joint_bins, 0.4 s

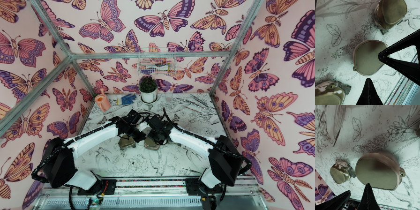R joints 48 94 65 -37 -4 79, 249 -15 98, 22 36 -91, -47 -78 -42, 0. L joints -37 93 66 -45 20 6, 245 43 106, 2 -47 -88, -72 -62 31, 0. Camera -49 -48 798, 64 0 -77, -1 -100 -1

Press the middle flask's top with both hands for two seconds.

125 126 120 134 127 126 0 125 132 126 135 127 125 0
